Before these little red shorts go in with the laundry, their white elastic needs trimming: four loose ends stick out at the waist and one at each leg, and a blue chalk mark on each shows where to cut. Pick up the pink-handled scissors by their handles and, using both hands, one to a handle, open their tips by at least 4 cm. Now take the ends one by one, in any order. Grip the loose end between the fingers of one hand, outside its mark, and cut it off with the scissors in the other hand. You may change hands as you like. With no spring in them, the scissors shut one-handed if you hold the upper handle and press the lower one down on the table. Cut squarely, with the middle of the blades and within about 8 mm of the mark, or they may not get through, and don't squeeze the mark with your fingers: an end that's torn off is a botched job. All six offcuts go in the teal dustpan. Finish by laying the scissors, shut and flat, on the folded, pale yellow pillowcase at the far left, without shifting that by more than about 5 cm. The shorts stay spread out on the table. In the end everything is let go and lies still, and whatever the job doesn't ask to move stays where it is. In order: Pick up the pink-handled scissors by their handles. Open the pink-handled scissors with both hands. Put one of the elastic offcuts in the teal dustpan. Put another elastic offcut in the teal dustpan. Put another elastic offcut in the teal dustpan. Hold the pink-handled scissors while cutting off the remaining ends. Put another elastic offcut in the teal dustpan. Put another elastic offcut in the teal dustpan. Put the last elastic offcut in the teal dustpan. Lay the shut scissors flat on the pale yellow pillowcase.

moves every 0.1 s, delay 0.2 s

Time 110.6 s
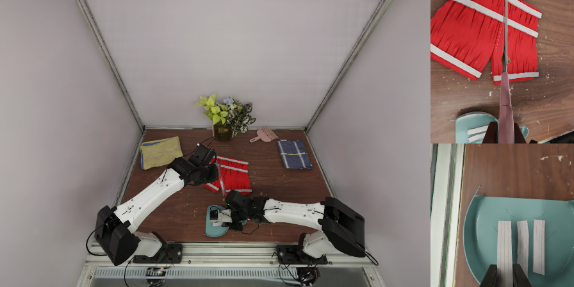C550 R509712305447585494496505600012 L500674346538586534591459501009

R495506508504504504500
R495505508504504504500
R496505507504504504500
R496505507504503504500
R497503507504503504500
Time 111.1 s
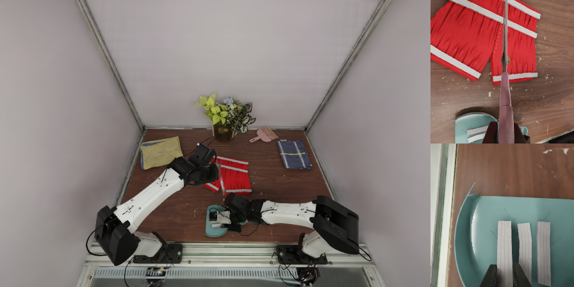C550 R509717306447584495498504600012 L501674346539586534591459501009

R496500507504503503500
R496498507504503503500
R497497507504503503500
R497496507504503503500
R497496507504503503500
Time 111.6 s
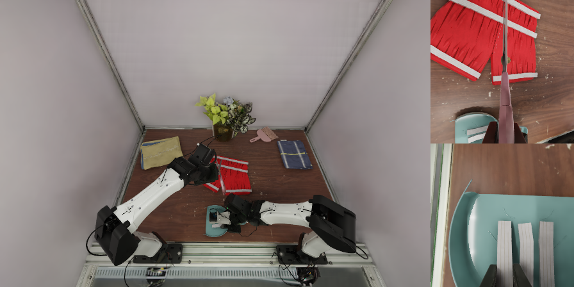C550 R509718306446584495498504600012 L501674346539586534591459501009

R498497506504503503500
R498497504503502502500
R498496502
R498495501
R498495501
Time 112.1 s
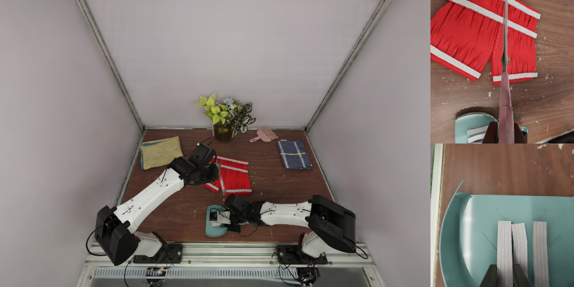C550 R508719307445584499500501600012 L501674346539586534591459501009

R499496500
R500498500
hold
hold
hold
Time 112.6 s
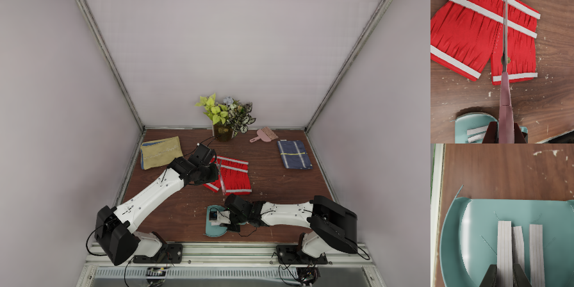C550 R508718308444583500500500600012 L501674346539586534591458501009

R500500499500500500513
R500500499500500500513
R500500499500500500509
hold
hold
hold
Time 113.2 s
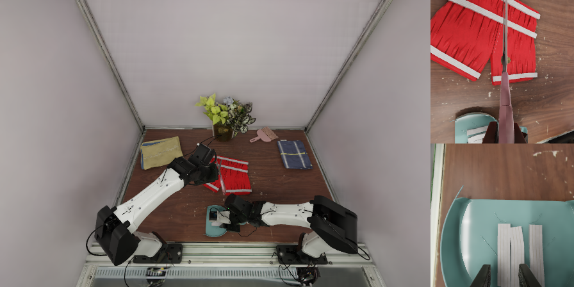C550 R508718308444583500500500600024 L501674346539586534591458501009

R501485500
R501470500
R500469501
R501467504496502502500
R507473504492504501500
R514479504486507503500 L498499499499500493492
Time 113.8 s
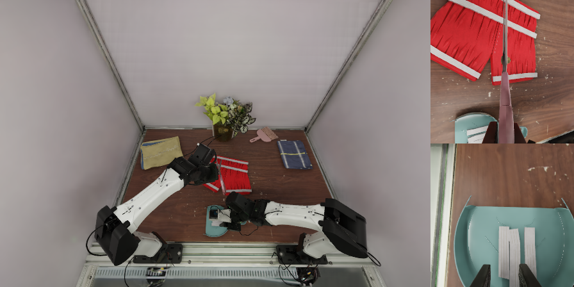C550 R507708308441581501500499600024 L501674346539586534591458501009

R515479507482509507500 L497497498498499486492
R515481507479510510500 L495497497497499479492
R516485504477510511500 L495498494495499476492
R517488500475509511500 L499499493494501475492
R516487500475509512500 L502498493494502474492
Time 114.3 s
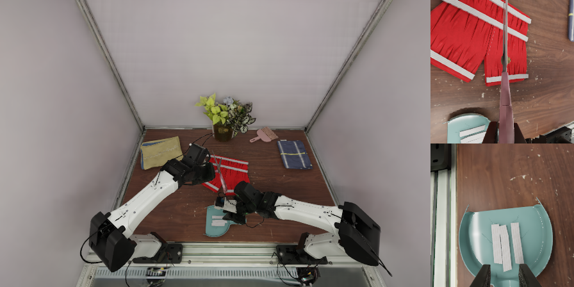C550 R513700313434575497514516598024 L498672346550579536583445504009

R514485501476509513505 L503497492495502473492
R513483502476509514505 L503495492495502472492
R512482502477509515500 L503492492496503471492
R512480504477509515500 L504491493496503471492
R512480504477509515500 L503490493496503471492
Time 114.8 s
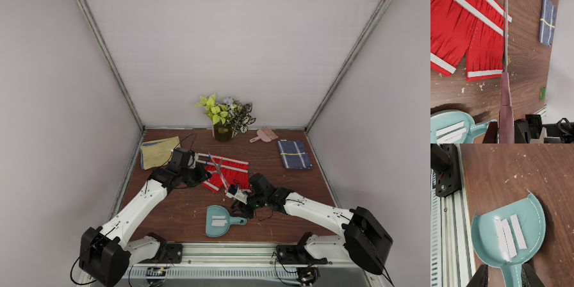C550 R520696317423563490526544586028 L496672345571562533563423511009

R511479505478509516500 L503490492496504471492
R512480504478509516500 L502488492497504470492
R512479505478509516500 L502487492497504470492
R512478506478509516505 L503486491498504471492
R513477507478509516505 L503484492498504471492
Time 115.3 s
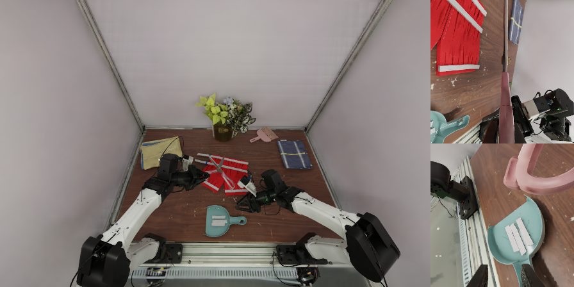C550 R527691320412547491530569566028 L494671344586538533535408517009

R512478506479508515500 L519484493500504478492
R512479506481507515500 L533485494501504484492
R508482504485505512500 L536487496502503490492
R510482506484506513500 L522495499501501494492
R512480508483507513500 L506501504500497497492
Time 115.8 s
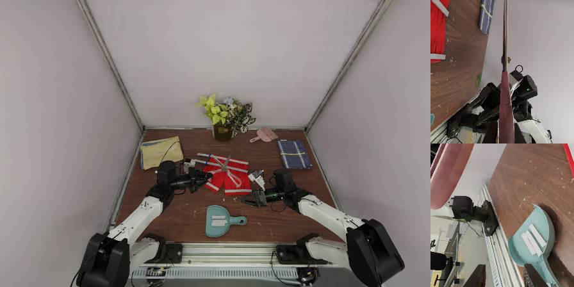C550 R532685324405531495526586543033 L503666341595517528512402518009

R515479510481509514500 L498505505500496499492
R515478511481510515500 L498507503
R515477510481510515505 L498509501
R516476512481510515505 L498510500
R516473513482510515500 L499509500
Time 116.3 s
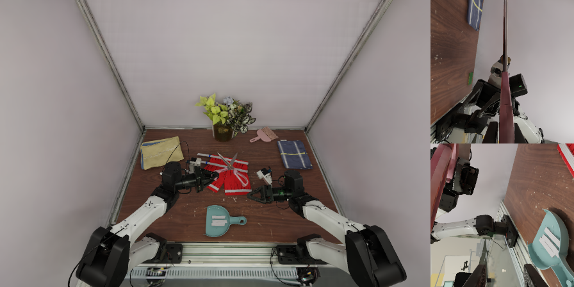C550 R538681328402517505518597517035 L505664342595514530509402517009

R516473513483510515500 L499506500
R516474513483509515500 L499502501
R515477512484509513500
R512480510488507510500
R503484507493505507500
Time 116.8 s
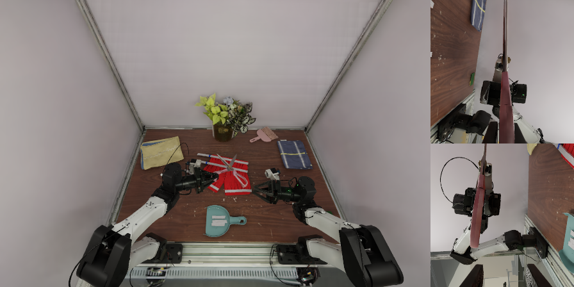C550 R544675332402503518501599490037 L504666342594514530509402518009

R497489508495503505500
R494494508496503504500
R493497509497503503500
R493496510498504502500
R493496511498505502500
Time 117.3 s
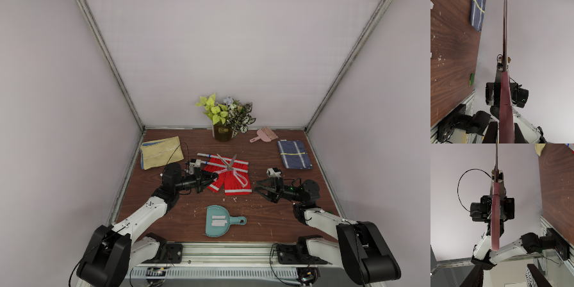C550 R544671333402498520494598482037 L504666342594514530509402518009

R494496512499505502500
R497496512500504501500
R499497511501504501500
R500496510501503500500
R500496509502503500500
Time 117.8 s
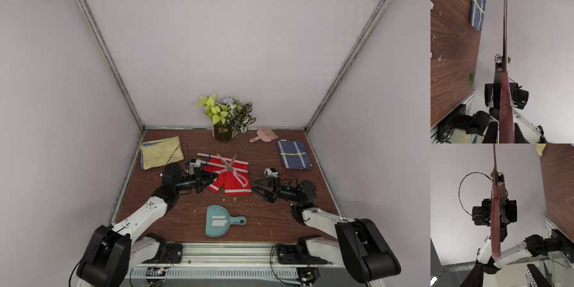C550 R542670334403498522493597479037 L504666342594514530509402518009

R500497508
R500496508
R500497507
R500499505
R500501502
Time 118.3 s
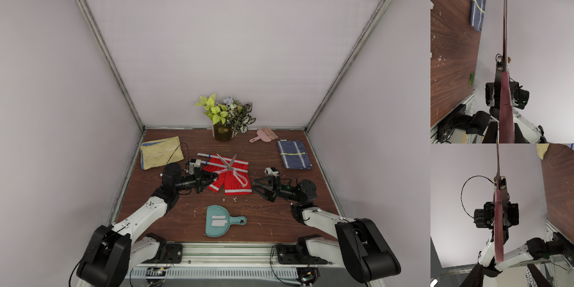C550 R542669336403497524492598480037 L504666342594514530509402518009

hold
hold
hold
R488500503
R478499505500499500500
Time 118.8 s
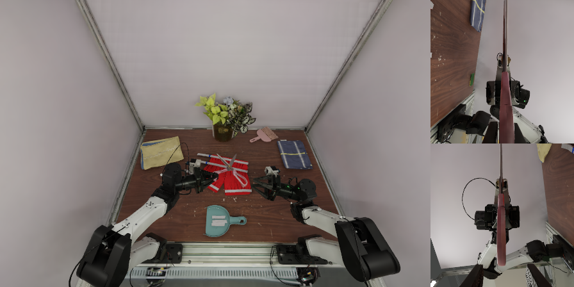C550 R542669336403497525492598481037 L504666342594514530509402518009

R480499506
R483498509500501500495
R486499509500502500495
R485499509
R489500506
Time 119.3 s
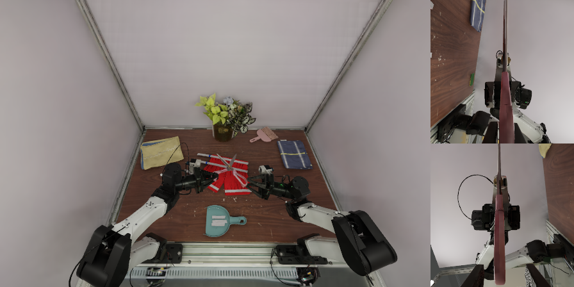C550 R534669338403497522493598481033 L504666342594514530509402518009

R491500506
R492499505
R491499505
R492499505
R492500505
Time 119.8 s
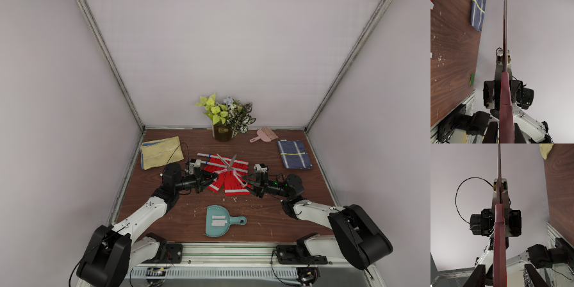C550 R529669339403497522493598481033 L504666342594514530509402518009

R492499504
R494499503
R497499503500501501494
R499500502500501500494
hold
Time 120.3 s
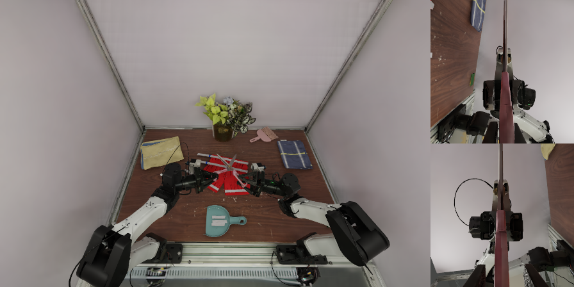C550 R526669340403498523493598480030 L504667342594514530509402518009

hold
hold
hold
R500498500501500501491
R500498500501500501491
R500498500501500501495
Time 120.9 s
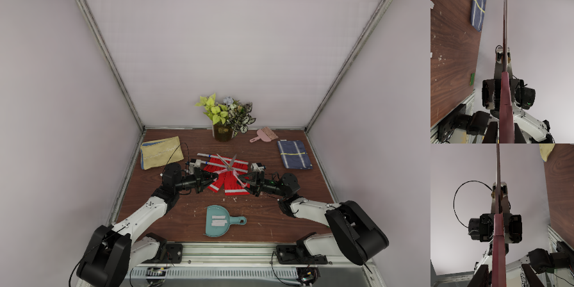C550 R526669340403498524493598480024 L504667342594514530509402518009

hold
hold
hold
R500501500499500500481
R500501500499500500481
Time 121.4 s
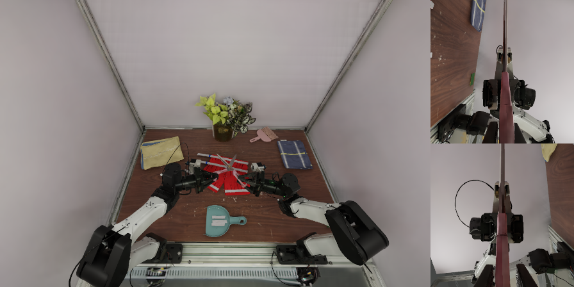C550 R526669340403497524492598482019 L504667342594514530509402518009

R500502500499500500492
R500502500499500500492
R500502500499500500492
hold
hold
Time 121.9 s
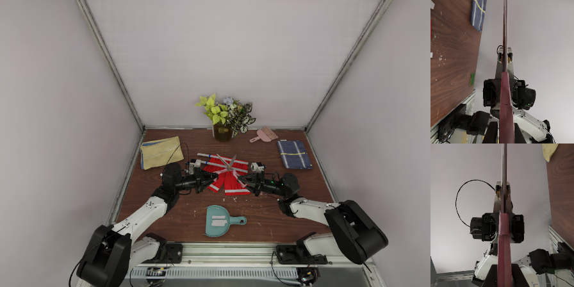C550 R526669341403497524492598482009 L504667342594515530509402518009

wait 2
L501499499500500500522
L501499500500500500522
L500499500500500500517
hold
R501498499
R501497499
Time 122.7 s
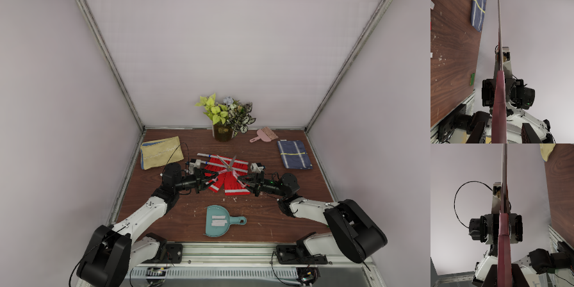C550 R526669341403497524492598480009 L504667342594514530509402518030

R501498499 L486498495
R501498499 L472496491
R501498499 L471497490
R500498499 L471503488500503501500
L471507489502506502500
L473514496506509504500
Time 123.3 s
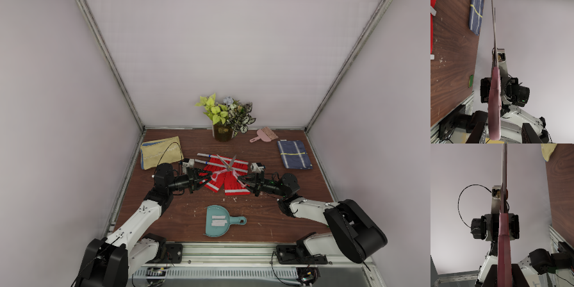C550 R526669341403497524492598480009 L496663341594512532508401515030

L480519500510513506500
R500498499 L489520504515516507500
L491517508519517507500
L491516508522518507500
L490516508523518507500
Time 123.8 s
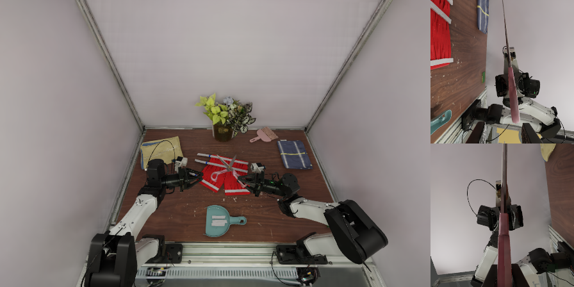C550 R526669340403497524492598480009 L487670345596517524517401502030

L489518506522518507500
L489520503521518506500
R494503498502501492492 L489520501520518506505
R487507497504502485492 L488520501520518505505
R482509497505503479492 L488519501520518506500
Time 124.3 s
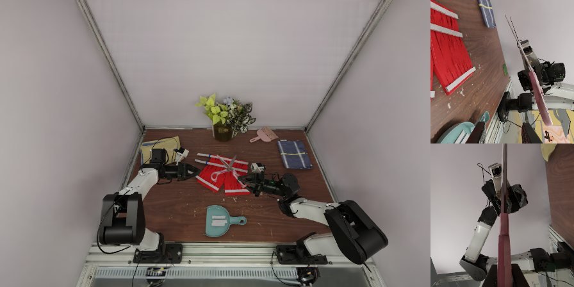C550 R526670340403498524494598481009 L483677353597523511525408470032

R480512501506505476492 L488519501520517506500
R482520504505507473492 L488518500519517507500
R484525503504508471492 L487518500518517508500
R485524504504508471492 L486518502517516508500
R486520504506508471492 L486519503515516508500
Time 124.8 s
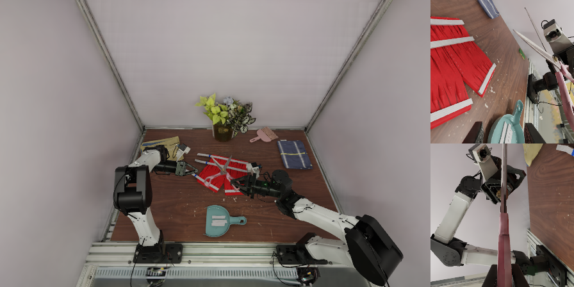C550 R517671336406521526519598490009 L479684360595530499523425438034

R487517504507508472492 L486520503514516508500
R487516504507508472492 L486521504514516508500
R488519505506508472492 L485521504513516508505
R488520505506508471492 L485521504513516509505
R489520506507509471492 L485521505512515509500
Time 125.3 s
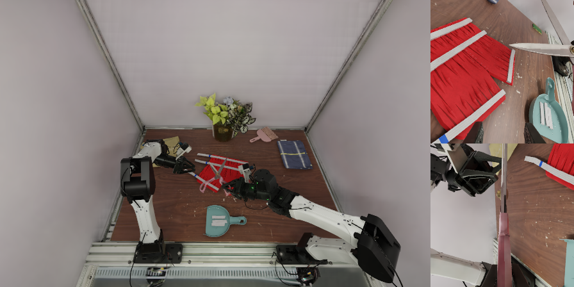C550 R509676334418546534548587497009 L474691367591542492516449415037

R489517505507509472492 L485521504512515508500
R489516506507509472492 L485522504512515508500
R490515506507509472492 L484522504511515508500
R491515506508509472492 L484523504511515508500
R492516505508509472492 L484523506512515509500
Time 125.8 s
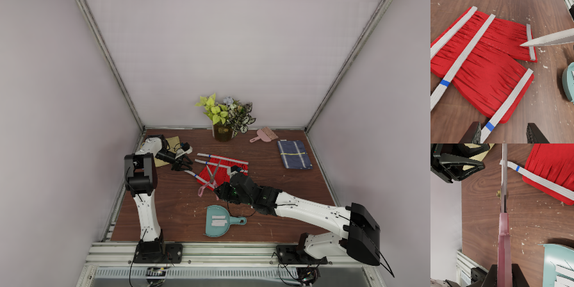C550 R500681332439567542574567501009 L470698374583554490504476403039

R499513506506508479492 L484523505512515509500
R506510507504507486492 L484524506513515509500
R511507508502506491492 L487519502507511506500
R509503509502505494492 L491521497502507504505
R504501508501504496492 L493522494498504502505
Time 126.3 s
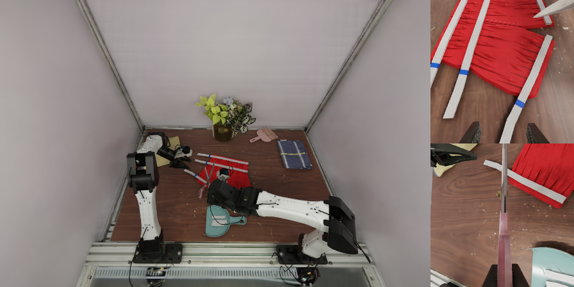C550 R497684330455575548587550502009 L465705380575565491488500401039

R502500507501504498492 L494523492496503501500
R501501506501503499492 L495523490493502501500
R502502504 L496523488492501501500
R501502503 L496521487491501501500
R501502502 L496520487491500500500
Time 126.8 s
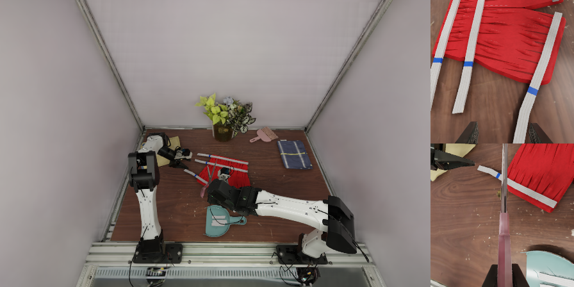C550 R498684332459576551588547501009 L464709382573568492483507402043

L497520487491500500500
L497519486491500500500
L497516485491500500500
L497513485490500500500
L497512485490500500500
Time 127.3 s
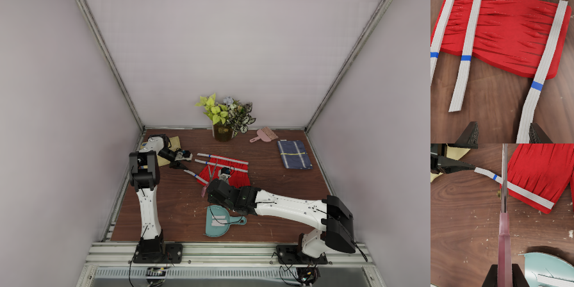C550 R498685332460576551588547500009 L464712383573568493482508402043

L497511485490500500500
L497511485490500500500
L498510485490499500500
L498509485490499500500
L499504487492499499500
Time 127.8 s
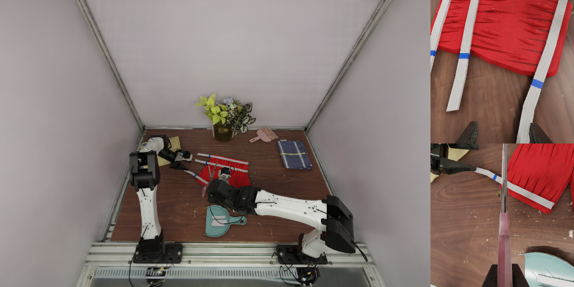C550 R498685332460576551588547500009 L463714382572569492482507402043

L500501492494500499500
L500499495496500500500
L501499498
L501498501
L500497503
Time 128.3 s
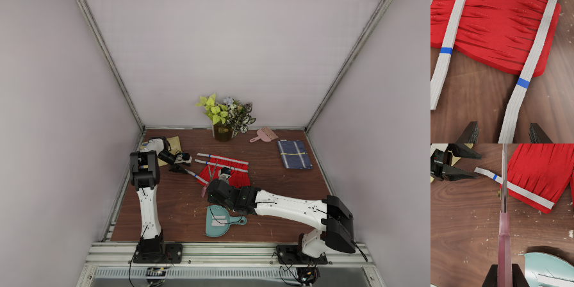C550 R498685332460576551588547500009 L463716378573567486482498402043

L500497504
L500498504
L501499503
hold
hold
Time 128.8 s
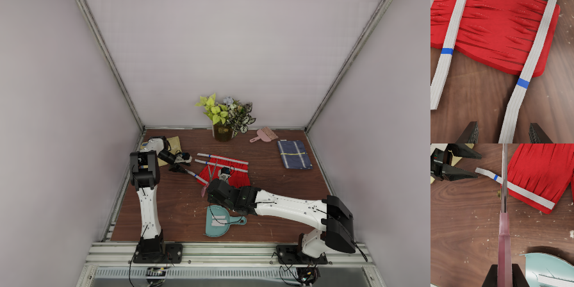C550 R498685333459576551588547500009 L463715379572568486482499402043

hold
L498502500
L496504500
L494507500501500499500
L493509500
L493511500
L494512501
L496510501
L497511500
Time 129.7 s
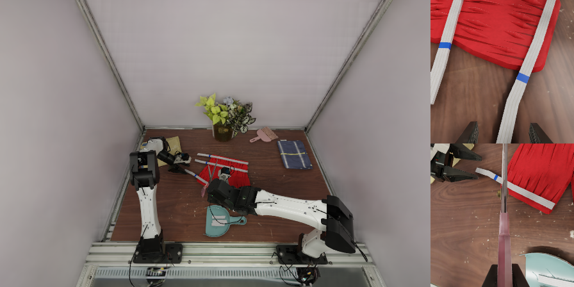C550 R498685333459576551588547500009 L461718379573567486483499402043

L498511500
L498510500
L498509499
L498507498
L498506497
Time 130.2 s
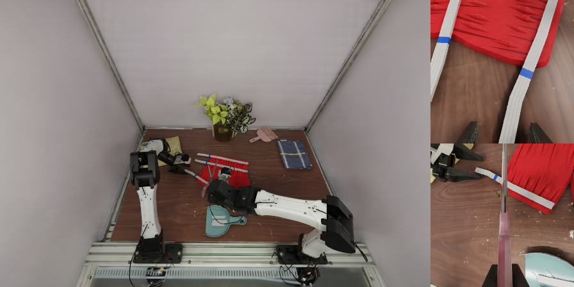C550 R498685332460576551588547500009 L461720380573568487482500402043

L498506497
L498504498
L498502500
hold
hold
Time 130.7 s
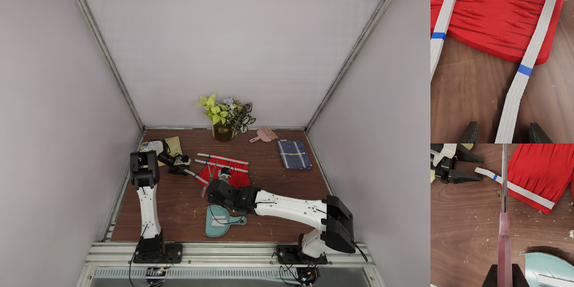C550 R498685332459576551588547500009 L461721379573567487482500402043

hold
hold
L498500496500499503481
L495499493500499506481
L492498488501499506483
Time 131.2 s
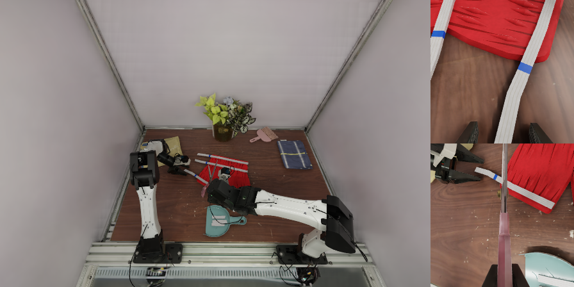C550 R498685332459576551588547500009 L461722379573567487482500402035

L488499484501500507492
L487499484501500506493
L487499486501500506500
L490498491502501506493
L492499496502502506494
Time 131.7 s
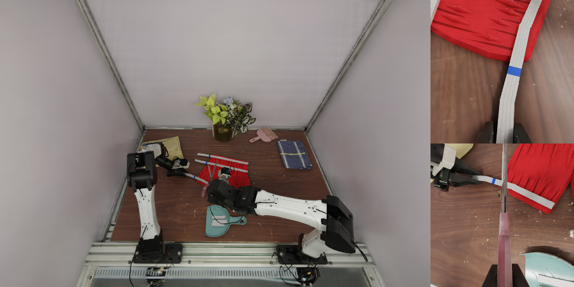C550 R498685332459576551588547500009 L459722373573567487484498401016

L494499499502502505500
L494498500502502505500
L494499500502502505500
L494498500502502505500
L494496498503500507500
L495493497503499508500
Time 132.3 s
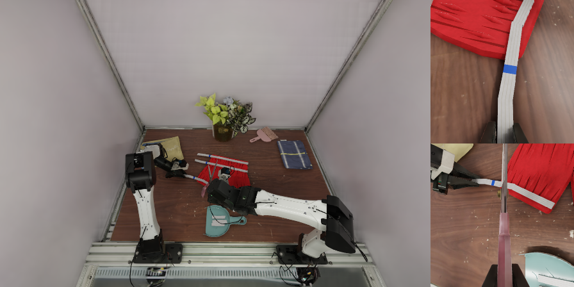C550 R498685332459576551588547500009 L458722372572568487484499401012

L498488494504496512500
L500484493504494514500
R489504490498501500492 L503482494505493514500
R479508480496501500492 L505482497505493514500
R472512474494503500492 L506485499504493512500
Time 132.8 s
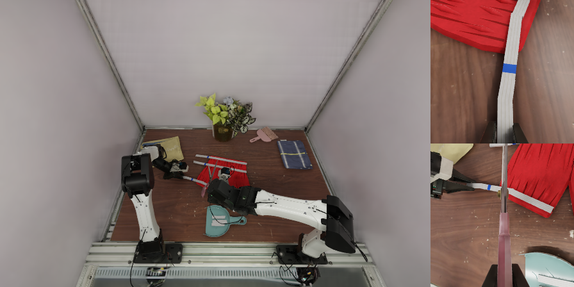C550 R498685332459576551588547500009 L456718367561579493487501401012

R466516470493503499492 L506486498503492510500
R468518471493505498492 L506485497503492510500
R472518474494506498492 L507485496503492510500
R473522477495507498492 L509482495503491512500
R473526479495507497492 L510481493504490513500
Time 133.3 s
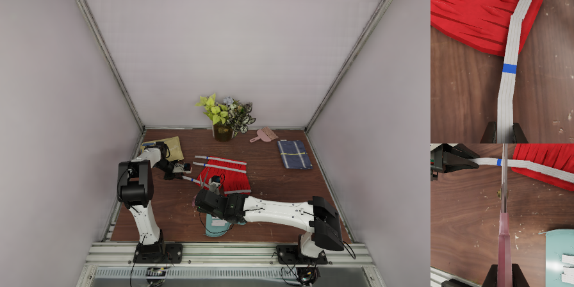C550 R485689320457579544587549497009 L457714365547588500493504400012

R478530490497506497492 L512479492504490514500
R483532499499505497492 L513478492503489515500
R491526510500504497492 L510484497503491509500
R491520517501504499492 L506490500501492504500
R492516523501503499492 L504495501500494499500
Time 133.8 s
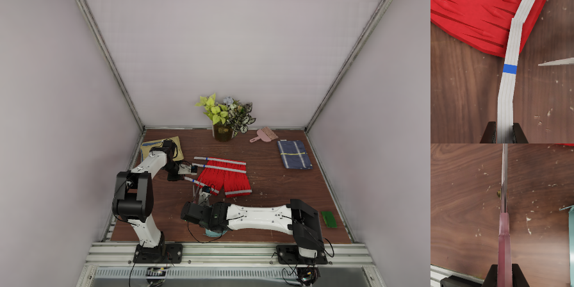C550 R477698315460582542588547492009 L460707361527596507498508400012

R493515524 L504495503500496498500
R494512518 L505495503501497497500
R494511514 L505495503501497497500
R494510513 L505495503501498497500
R494511514 L505495503502499497500
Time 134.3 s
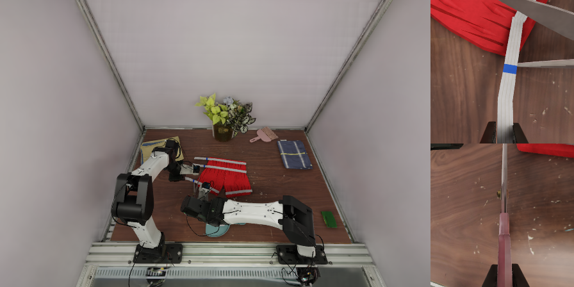C550 R476701322461581543587548489009 L460707360525597507502507400012

R495511512 L505495503502500497500
R495512511504502498492 L505495503502501497500
R494512509505503497492 L505496502
R493514507508504497492 L505497502
R493515505509505496492 L504497502
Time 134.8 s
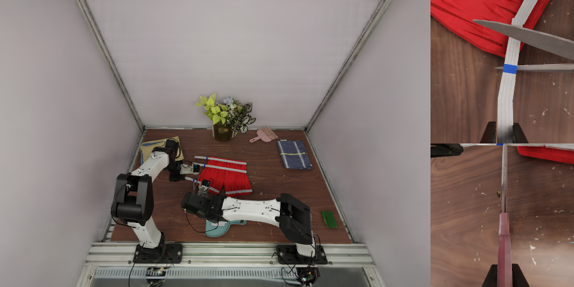C550 R475702325460581544587548489009 L460707360526596508504507400012

R495512504508504497492 L503498502
R497509502505503497492 L502499501
R498508502503503498492
R499508502502503498492
R498508502502502498492
